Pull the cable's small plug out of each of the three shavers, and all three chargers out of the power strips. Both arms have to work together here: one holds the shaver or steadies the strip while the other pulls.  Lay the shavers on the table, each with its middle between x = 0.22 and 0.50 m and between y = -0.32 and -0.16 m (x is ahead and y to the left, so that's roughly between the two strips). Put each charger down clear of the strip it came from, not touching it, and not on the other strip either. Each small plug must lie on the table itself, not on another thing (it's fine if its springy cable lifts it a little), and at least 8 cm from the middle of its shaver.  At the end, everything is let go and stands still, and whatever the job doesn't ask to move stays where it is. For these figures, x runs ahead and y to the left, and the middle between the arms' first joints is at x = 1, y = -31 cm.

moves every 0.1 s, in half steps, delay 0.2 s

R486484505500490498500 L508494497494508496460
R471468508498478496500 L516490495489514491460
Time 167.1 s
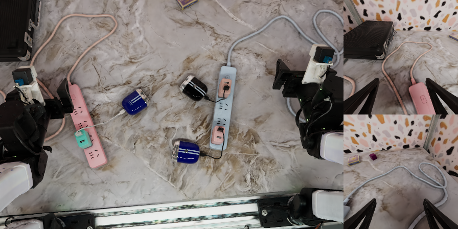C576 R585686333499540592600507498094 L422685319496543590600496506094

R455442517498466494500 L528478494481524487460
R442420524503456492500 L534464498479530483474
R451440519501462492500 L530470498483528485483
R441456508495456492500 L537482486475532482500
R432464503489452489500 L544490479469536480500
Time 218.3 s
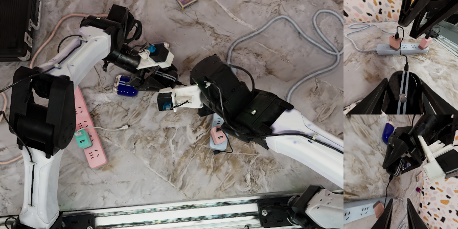C576 R514670316468575559487435575027 L502687321586541468470490405059

R485488513504504504500 L501424514512498473490
R485488513502504504500 L501424514512498475490
R485490513502504504500 L501426514512498475490
R487490511502504504500 L501426514512498475490
R491496507 L501432514510498477490
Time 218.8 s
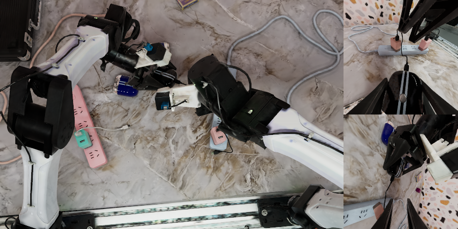C576 R513670317468574559488435575027 L502686321587539469470491405059

R496498504 L503446510507498480490
R498498504 L506468506503500486490
R498498502 L506486502501500492490
L504496502
hold
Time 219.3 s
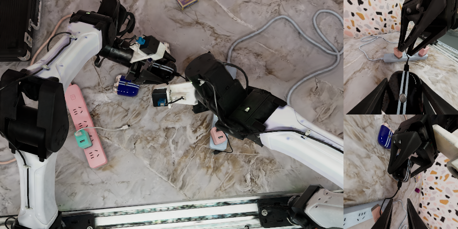C576 R512669318468573560490434575027 L502677323591532472470499404059

L502504500
L502504502
L502506502
L502504500
L502506500
L502506500
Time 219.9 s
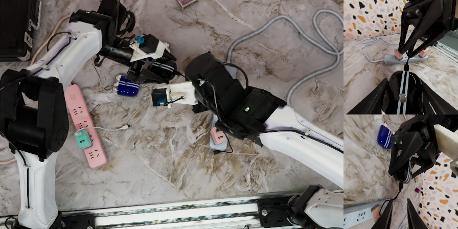C576 R512669318468573560490434575027 L502677323591531472470499404059

L500504498
L500506498
L500504498
L500504498
L500504498
L500504500
L500504500
L500504500
R490504503504508498500 L500504500
R481508507508516499500 L498504500
R475510512510524497500 L498504500
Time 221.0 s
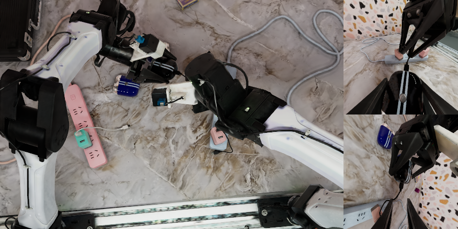C576 R512669318468573561490434574027 L502677323591531472471499404059

R481508517510528499500 L500504500
R493500520510524501500 L500504498
R501498520508518503500 L500504500
R505500520504512502500 L498504500
R501506520502508502500 L498504500
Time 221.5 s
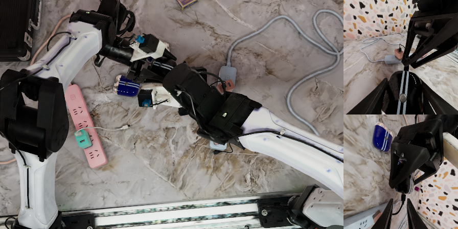C576 R507672319476571567495431572027 L502677323591531472471499404059

R499508522502506500500
R499508518
R499504514
R501498510
R503496510
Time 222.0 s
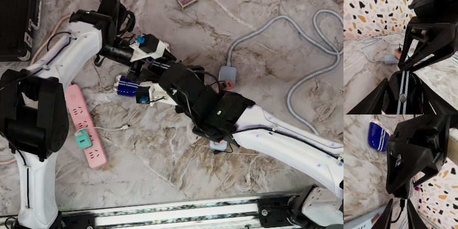C576 R506674320477570567496430572027 L502677323591531472471499404059

R503496508
R503498508
R506500506
R506500506500504500473
R504500504500502500473
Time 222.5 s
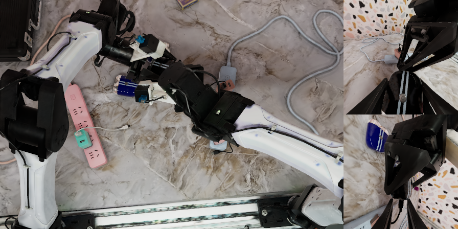C576 R505673321477570568497430571027 L502677323591531472471499404059

R502502502500502500489
R502502502500500500492
R502502502500500500492
R502502500500500500492
hold
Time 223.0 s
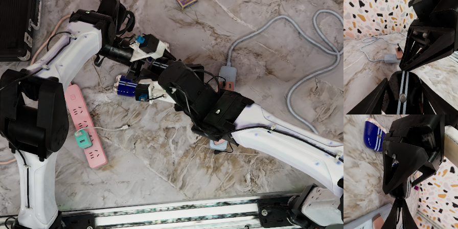C576 R506673321478570568498430571009 L502677323591532472471499404059

hold
hold
hold
hold
hold
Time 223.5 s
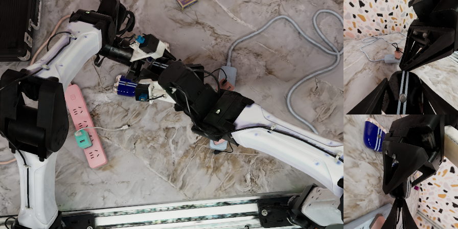C576 R506673321478570568498430571009 L502677323591531472471499404059

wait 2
R510498497 L496502502
R517494493 L490506503
R525490488 L486508505
R531484482 L481508507
R539478481 L477508508
R546476479 L471512514
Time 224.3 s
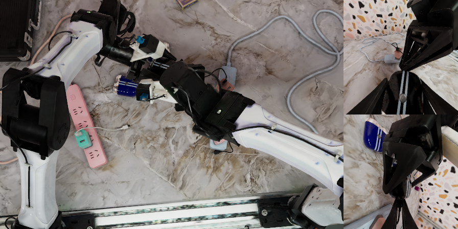C576 R506674321476569568499430571009 L502678323591529470469499405059

R548494473491508489492 L452528529503492514490
R548510469481514483492 L433546546504486522490
R551528461472520476492 L411562564508480533490
R553538455464524473492 L394572581509474541490
R539540459465520478492 L409556572510478535490
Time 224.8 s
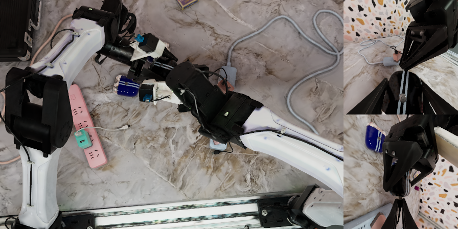C576 R509673319479572566500432574009 L498679325590532471471497404059

R529546458463520477492 L434546556508484535490
R527548456461520477492 L444544552506486534490
R523542455465518480492 L447546548504484534490
R523544453463520481492 L436548554504482536490
R523548449459520481492 L424550559504478536490
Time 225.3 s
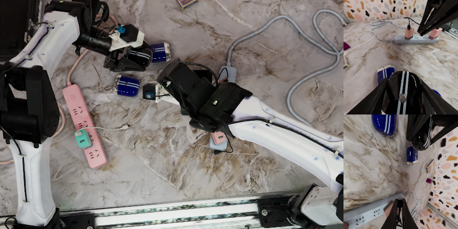C576 R514679316495584554504446584009 L484688337586548484482499402059

R519542451461518483492 L430544557504480532490
R520548447457520481492 L439546548504482530490
R524548445455520479492 L449544541502484526490
R521540451461518481492 L464536530503488522490
R525536452463516481492 L472532524503490516490
